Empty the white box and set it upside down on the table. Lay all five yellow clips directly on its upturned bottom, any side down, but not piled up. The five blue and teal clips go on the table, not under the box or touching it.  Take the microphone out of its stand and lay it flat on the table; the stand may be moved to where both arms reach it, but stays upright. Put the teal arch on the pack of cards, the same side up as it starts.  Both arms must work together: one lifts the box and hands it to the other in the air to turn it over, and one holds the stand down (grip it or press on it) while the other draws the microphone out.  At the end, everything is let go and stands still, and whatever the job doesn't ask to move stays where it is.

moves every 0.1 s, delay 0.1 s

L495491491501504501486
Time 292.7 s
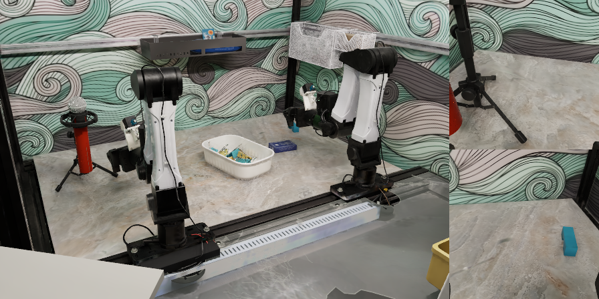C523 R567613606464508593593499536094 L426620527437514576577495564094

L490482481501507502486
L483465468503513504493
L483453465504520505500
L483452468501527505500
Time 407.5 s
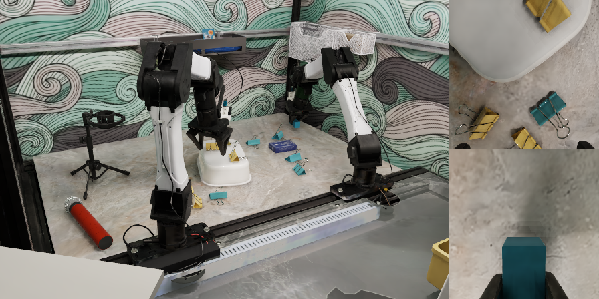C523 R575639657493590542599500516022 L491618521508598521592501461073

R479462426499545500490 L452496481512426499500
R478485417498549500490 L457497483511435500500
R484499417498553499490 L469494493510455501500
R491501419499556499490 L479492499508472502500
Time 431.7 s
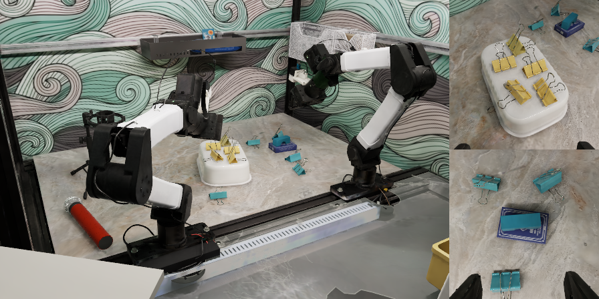C523 R564604589466573560586499550053 L489598515523546586597500474073

L500495500
L501496500
L502497500
L502497500
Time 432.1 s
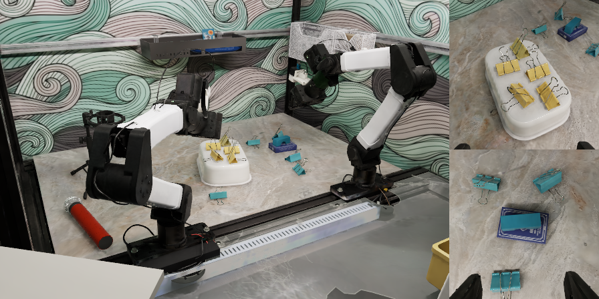C523 R564604589466573560586499550053 L489597515522545587597500476073

L502496499
L501496500
L500497500
hold
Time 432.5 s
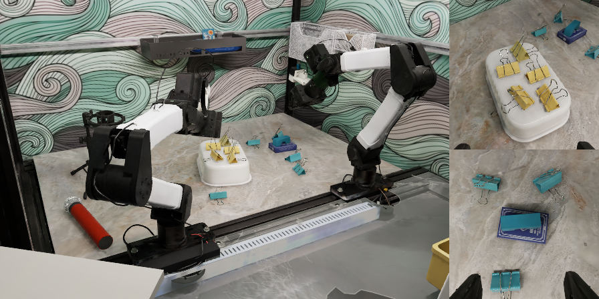C523 R564604589466573560586499550053 L489595515522544587597500476073

hold
L501502499
L501502499
hold
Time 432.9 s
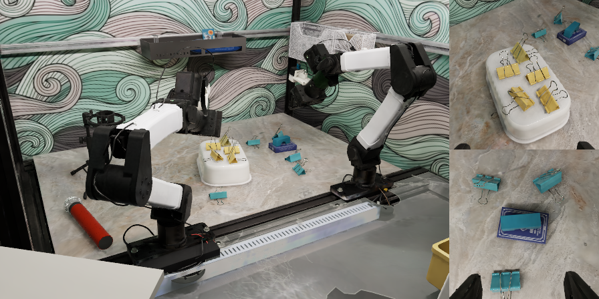C523 R564604589466573560586499550053 L489595515522543587597500476073

hold
hold
hold
hold
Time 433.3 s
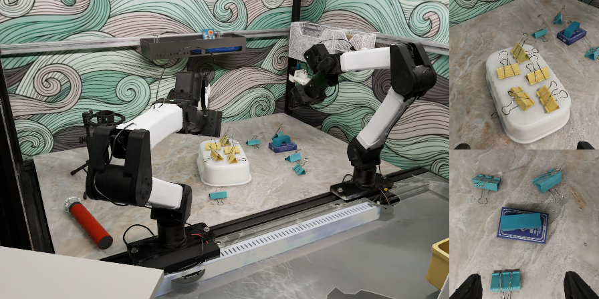C523 R564604589466573560586499550053 L489595515522543587597500475073

hold
hold
hold
hold
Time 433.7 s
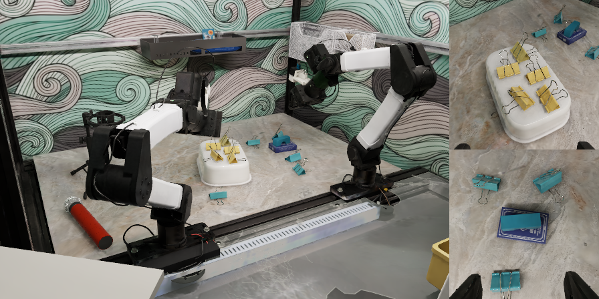C523 R564604589466573560586499550053 L489595515522544587597500475073

done
